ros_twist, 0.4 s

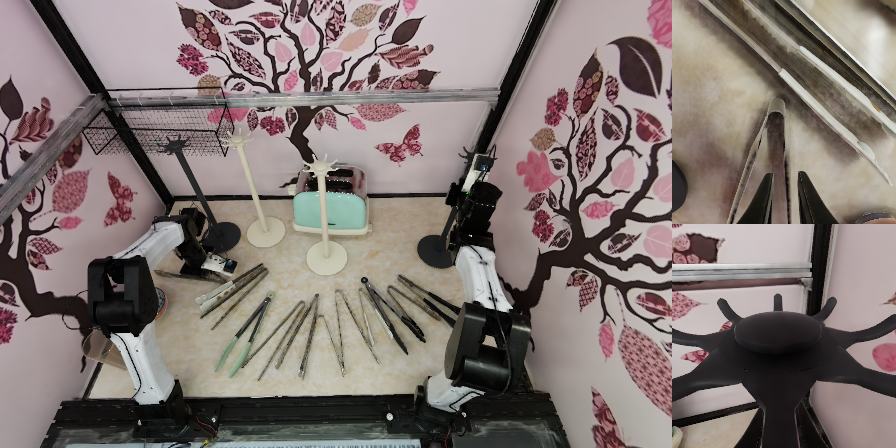R 492 -444 339, 96 -27 -3, -27 -96 0, 18. L 384 313 51, 0 0 -100, -98 18 0, 19. Camera -108 -95 883, 64 0 -77, -2 -100 -2

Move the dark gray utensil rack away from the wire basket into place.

right_twist: {linear: {x: 0.025, y: 0.108, z: 0.040}, angular: {x: -0.01, y: 0.03, z: 0.17}}
right_gripper: {position: 0.000}
left_twist: {linear: {x: 0.000, y: 0.000, z: 0.000}, angular: {x: 0.00, y: 0.00, z: 0.00}}
left_gripper: {position: 0.019}
